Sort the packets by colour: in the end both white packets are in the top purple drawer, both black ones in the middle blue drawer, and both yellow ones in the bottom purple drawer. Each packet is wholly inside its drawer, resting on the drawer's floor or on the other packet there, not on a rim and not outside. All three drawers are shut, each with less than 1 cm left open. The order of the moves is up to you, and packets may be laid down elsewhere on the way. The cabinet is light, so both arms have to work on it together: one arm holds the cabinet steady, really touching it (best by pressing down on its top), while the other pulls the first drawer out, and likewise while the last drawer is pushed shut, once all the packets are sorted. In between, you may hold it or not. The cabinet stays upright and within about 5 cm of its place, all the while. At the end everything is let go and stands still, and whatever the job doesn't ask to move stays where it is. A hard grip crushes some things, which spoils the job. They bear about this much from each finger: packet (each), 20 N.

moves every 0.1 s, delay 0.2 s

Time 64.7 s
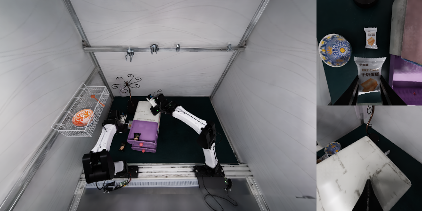C551 R487667380447569550569500573000 L432689349499594535599506488038

R500509500 L535445464495494496500
R500509500 L546458459497494494500
R501509501 L558480460498493493500
R501509501 L563492467500491493500
R500509500 L567508475499489495500
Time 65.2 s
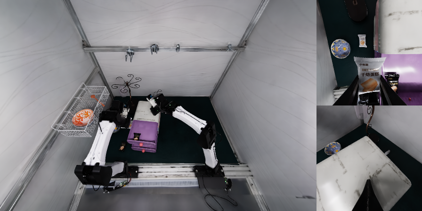C551 R487667380447569550569500573000 L449665341505593535599501484038

R500509500 L567520481498487497500
R500509500 L561532486496486501500
R500509500 L556538493495487502500
R500509500 L536537500498488502500
R500509500 L519535504500491501500
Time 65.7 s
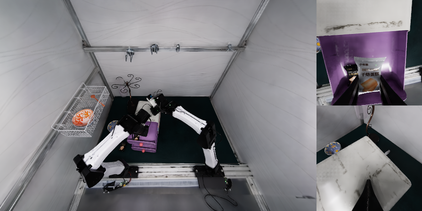C551 R487667380447569550569500573000 L480673329507596528598498480038

R501509501 L502526503501493501500
R501509501 L495520502501495502500
R500509501 L495512503502496502500
R500509500 L496507503502496502500
R500509500 L497503504503496501516
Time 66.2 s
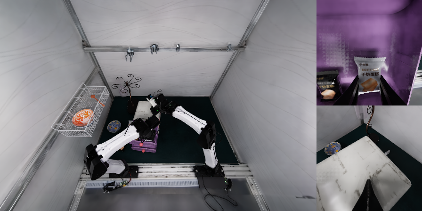C551 R487667380447569550569500573000 L484683327504597523599500484038

R500509500 L497502504503496501516
R500509500 L496502504503497502510
R500509500 L495502504503497502500
R501509501 L493494503505497501500
R501509501 L492486502507498499500
